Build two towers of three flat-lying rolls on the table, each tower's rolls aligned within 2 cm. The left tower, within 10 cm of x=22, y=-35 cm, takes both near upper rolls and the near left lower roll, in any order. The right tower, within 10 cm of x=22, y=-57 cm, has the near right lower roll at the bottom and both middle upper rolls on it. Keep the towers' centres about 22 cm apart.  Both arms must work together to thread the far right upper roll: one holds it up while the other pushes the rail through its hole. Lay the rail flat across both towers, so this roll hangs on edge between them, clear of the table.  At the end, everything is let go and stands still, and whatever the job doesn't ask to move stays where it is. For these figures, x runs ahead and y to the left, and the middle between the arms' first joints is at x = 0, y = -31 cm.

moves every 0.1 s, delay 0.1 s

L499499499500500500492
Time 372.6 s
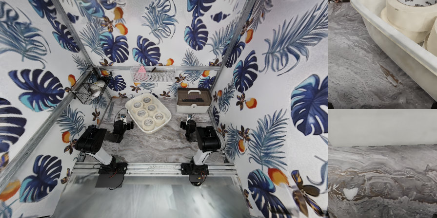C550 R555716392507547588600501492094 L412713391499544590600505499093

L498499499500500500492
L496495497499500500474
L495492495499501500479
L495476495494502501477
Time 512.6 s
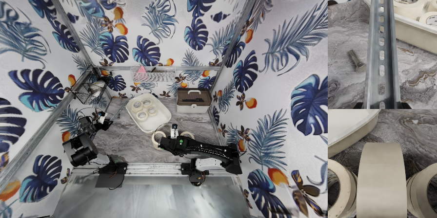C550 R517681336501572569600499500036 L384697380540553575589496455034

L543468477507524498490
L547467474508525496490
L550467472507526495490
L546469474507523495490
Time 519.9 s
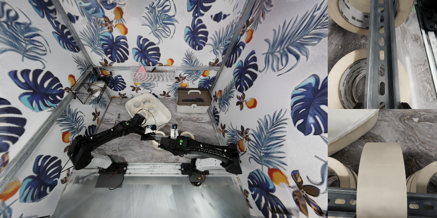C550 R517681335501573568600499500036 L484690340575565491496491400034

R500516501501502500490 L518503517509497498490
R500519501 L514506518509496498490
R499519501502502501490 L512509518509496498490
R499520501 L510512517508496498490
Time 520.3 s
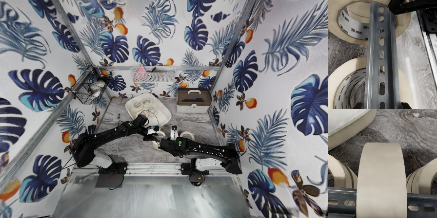C550 R518686335502573568600498499036 L488692339575565490494492401034

R499518500 L510511517508496498490
R498512501502502501490 L509506518509496498490
R498509501 L508505516508496499490
R499508501 L507507515507496500490
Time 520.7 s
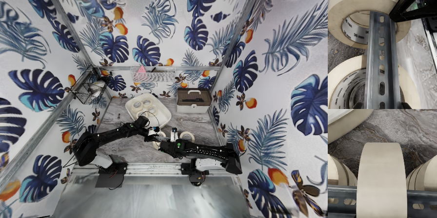C550 R518692335502573568600499498036 L489696340576564491494492400034

R500510500 L506506514507496500490
R501511500 L505505513506496501490
R500508500 L504505512506496501490
R500510500 L503504512505496501490
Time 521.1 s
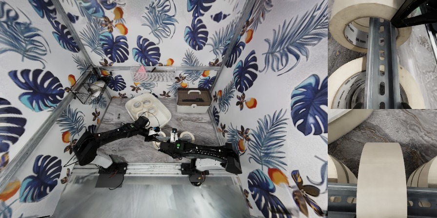C550 R517693335502572569600500498036 L489696340577564492494494400034

R500513499 L503504511505496501490
R500513499 L503504511505496501490
R500511498 L503504509504497501490
R501509498 L502504508503497501490
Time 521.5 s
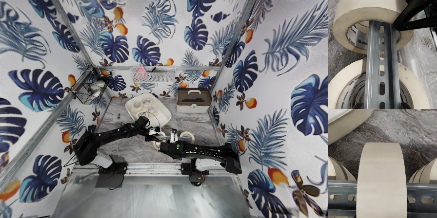C550 R517695335502571570600500497036 L490697342577564494495496400034

R501507498 L500503506502498501490
R501506498 L499503505502498502490
R501505498 L498503504501498502490
R501505498 L498503504
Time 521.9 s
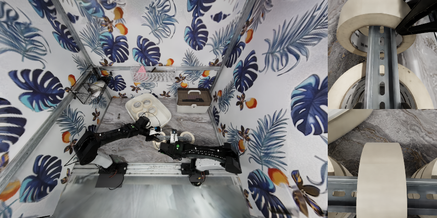C550 R517696335502571570600500497036 L491697342577564495496498400034

R501504498 L498503503
R500503498 L498502502
R500503498 L498502501
R500503498 L498502501
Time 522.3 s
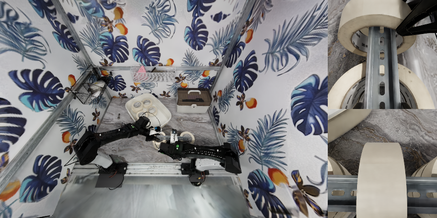C550 R517696335502571570600500497036 L491697342577564496496498400034

R500502498 L499502501
R501502498 L499502500
R501502498
R501502499 L499502501
R501502499
R501502499
R501502499
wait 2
R500501499499500500527 L499501500500500501519
R500501499499501500527 L499501500500500501519
R500501499499501500524 L499501500500500501517
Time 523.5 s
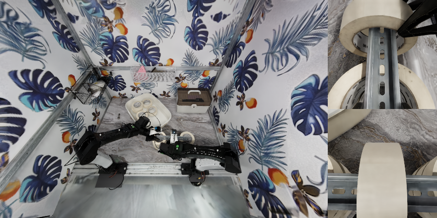C550 R517697335503572570600500497049 L491698343576565497497498400043

R500497501 L502493497500502497500
R499495502 L502493497500502497500
R499495502 L502493497500502497500
R499490498 L497483497500502497500
R499485494 L491473497500502497500
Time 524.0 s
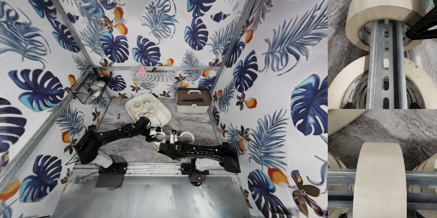C550 R518698334504573568600498497061 L490699343574567498499498400052

R498473485 L480452498500502497500
R498462479 L473433499502502495500
R500456475502502501500 L474434497502503495500
R506456474503503499500 L477448492500504497500
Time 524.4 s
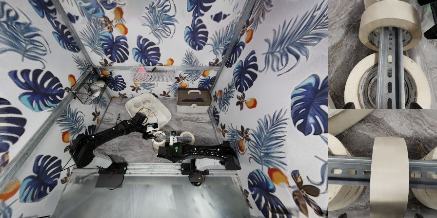C550 R515691328499574568600502500061 L484686346575566500501499400052

R511467483506504501500 L485475488497505499500
R513477492509505504500 L492492488496505500500
R513484499511506507500 L496497490498504499500
R508486502510504507500 L499494494500503498500
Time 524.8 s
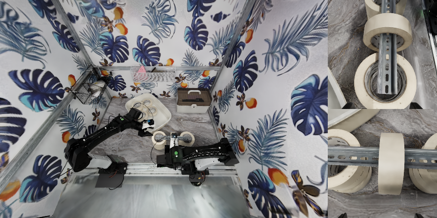C550 R515682321497572569600505499061 L479678345574567499500498400052

R506487504512503511500 L501492496501503497500
R505488504514503513500 L502491497501503496500
R504489504516502516500 L502491498501502496500
R503488504517502519500 L501492499502501497500
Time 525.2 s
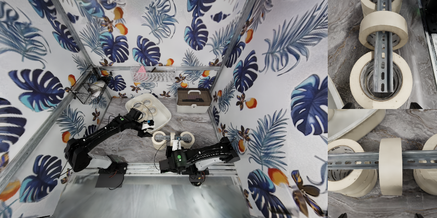C550 R516680319490566575599517498061 L479678343574567496498497400052

R503490506514503514500 L501493500502501498500
R502490507510503509500 L501495501
R502491507508502505500 L501498501
R502493506506501502500
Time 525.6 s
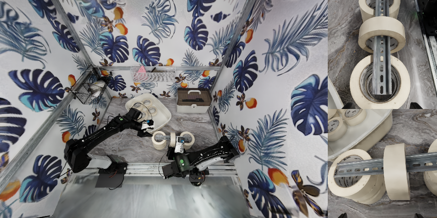C550 R516679319483557580595531498061 L480676343576565496497498400052

R502494505506500500500
R502495505505500499500
R502496504504500498500
R502498503503500498500
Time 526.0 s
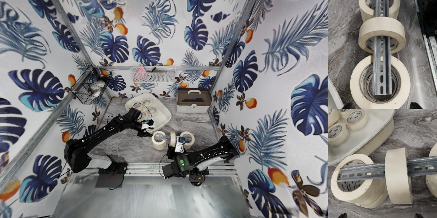C550 R516678320483555582595533499061 L480676343576565496497498400052

R502499501
hold
hold
hold
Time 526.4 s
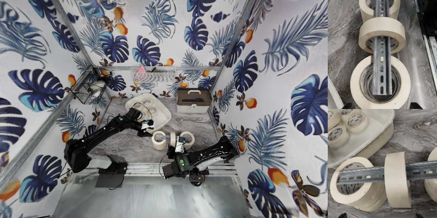C550 R516677321483553583595531499061 L480676343576565496497498400052

hold
hold
hold
hold
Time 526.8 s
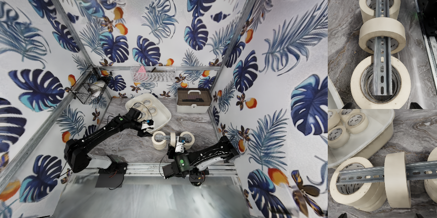C550 R516677321483553583595531499061 L480676343576565496497498400052

hold
hold
hold
hold
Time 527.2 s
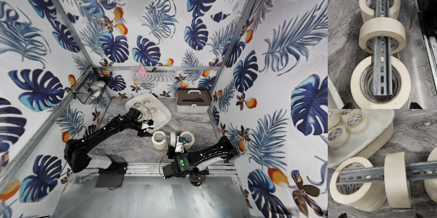C550 R516677321483553583595531499061 L480676343576565496497498400052

hold
hold
hold
hold
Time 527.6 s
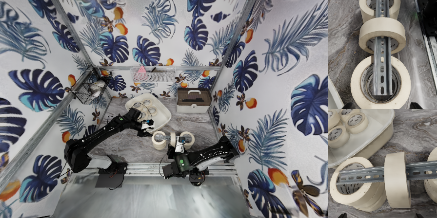C550 R516677321483553583595531499061 L480676343576565496497498400052

done
